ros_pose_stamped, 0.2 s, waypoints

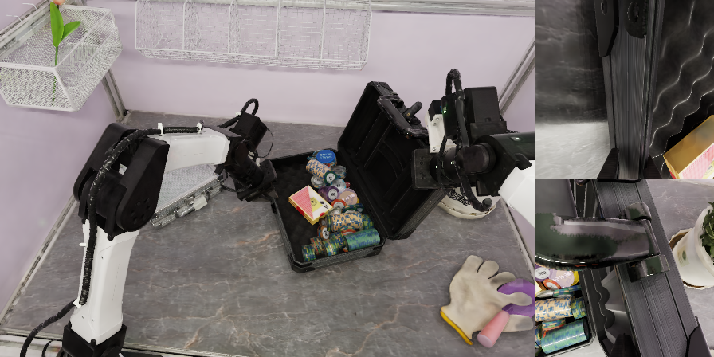R 350 -258 238, 62 -3 -78, 6 -99 8, 0. L 416 44 43, 16 -47 -87, 30 -82 50, 16. Camera -119 0 721, 66 7 -75, 10 -99 0
right_pose: {position: {x: 0.3496, y: -0.2575, z: 0.2382}, orientation: {x: 0.943, y: 0.042, z: 0.328, w: 0.029}}
right_gripper: {position: 0.0000}
left_pose: {position: {x: 0.4163, y: 0.0444, z: 0.0427}, orientation: {x: 0.952, y: 0.167, z: 0.040, w: 0.253}}
left_gripper: {position: 0.0156}

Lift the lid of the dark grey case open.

right_pose: {position: {x: 0.3564, y: -0.2772, z: 0.2408}, orientation: {x: 0.944, y: 0.028, z: 0.328, w: -0.030}}
left_pose: {position: {x: 0.4163, y: 0.0444, z: 0.0427}, orientation: {x: 0.953, y: 0.161, z: 0.038, w: 0.253}}
left_gripper: {position: 0.0004}
